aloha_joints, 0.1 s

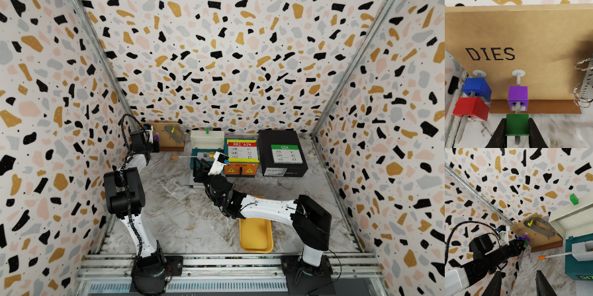R joints 63 108 72 37 36 45, 333 139 286, 89 46 2, 34 -61 -72, 36. L joints 14 117 81 4 12 8, 565 414 138, 85 1 -52, 1 -100 -1, 22. Camera -100 59 905, 63 -2 -78, -1 -100 2
[0.245, 2.036, 1.411, 0.062, 0.202, 0.140, 0.23, 1.098, 1.880, 1.260, 0.648, 0.625, 0.783, 0.38]

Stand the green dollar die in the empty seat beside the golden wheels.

[0.259, 1.971, 1.350, 0.033, 0.217, 0.148, 0.17, 1.098, 1.880, 1.260, 0.648, 0.625, 0.783, 0.38]
